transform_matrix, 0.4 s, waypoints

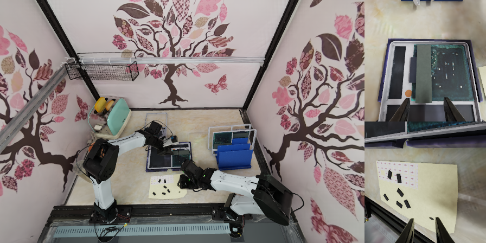R 129 -51 49, 11 52 -85, 9 -85 -51, 27. L 328 4 71, 1 -66 -75, -100 -3 1, 44. Camera -127 -62 892, 64 0 -77, -2 -100 -1
right matrix: 0.989 0.094 0.112 0.129 0.022 -0.853 0.521 -0.051 0.144 -0.513 -0.846 0.049; gripper: 0.027
left matrix: 0.033 -0.999 0.013 0.328 -0.752 -0.034 -0.658 0.004 0.658 0.012 -0.753 0.071; gripper: 0.044

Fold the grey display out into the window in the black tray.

right matrix: 0.984 0.085 0.155 0.138 -0.007 -0.858 0.514 -0.048 0.177 -0.507 -0.844 0.043; gripper: 0.028
left matrix: 0.022 -0.999 0.028 0.332 -0.750 -0.035 -0.660 -0.002 0.661 -0.007 -0.750 0.062
